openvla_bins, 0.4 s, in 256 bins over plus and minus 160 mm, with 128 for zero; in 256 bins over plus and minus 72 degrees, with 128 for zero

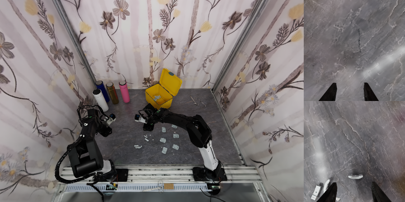R -49 191 929, -45 50 74, 19 -76 63, 53. L -312 216 885, 16 40 90, 82 45 -34, 41. Camera 897, 1 -63 -77

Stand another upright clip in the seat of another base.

128 135 137 128 128 128 136 128 128 128 128 128 128 105
